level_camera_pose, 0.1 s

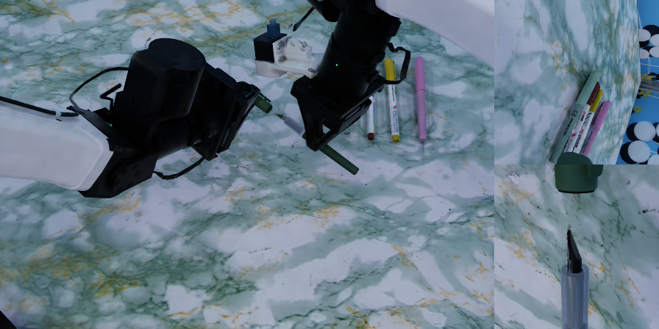R 87 611 387, -21 95 -22, 64 30 71, 10. L 3 615 452, 60 48 64, 32 -88 36, 16. Camera 707, 0 87 50, 100 0 0
R522653347479595478564530571010 L501654363560548564532412536016

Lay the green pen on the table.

R522653347480595477564530570000 L501654362560549564533413536000
